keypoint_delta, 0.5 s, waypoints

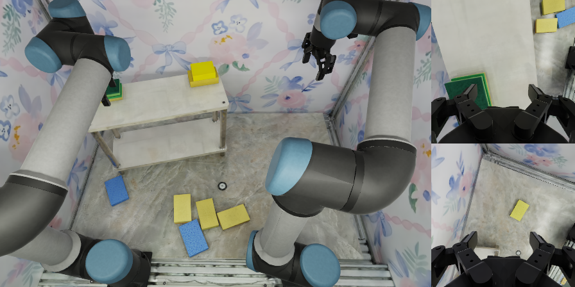R 309 584 699, 0 100 1, 29 0 -96, 85. L -366 619 633, 3 100 -2, 3 -2 -100, 85. Camera 1034, -2 82 57, 100 2 0

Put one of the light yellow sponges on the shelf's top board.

R500501501498500503501499495 L604534354466497491554501484
